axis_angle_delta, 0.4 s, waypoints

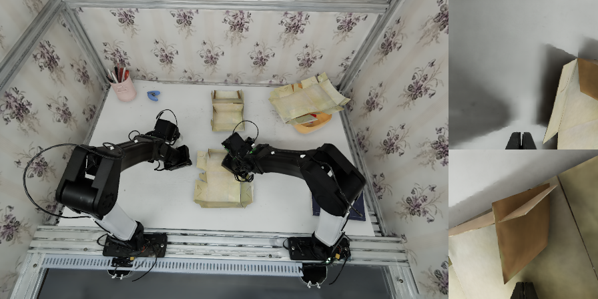R 294 -6 15, 34 30 -89, -38 -82 -42, 0. L 299 152 27, 19 -46 -87, 12 -87 48, 0. Camera -118 15 832, 51 0 -86, 2 -100 1

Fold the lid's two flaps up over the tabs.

right position: 0.0 -0.2 -0.2; rotation: -0.84 0.20 -0.50 0.5
left position: 0.7 -1.9 -0.8; rotation: -0.19 -0.72 0.67 2.1
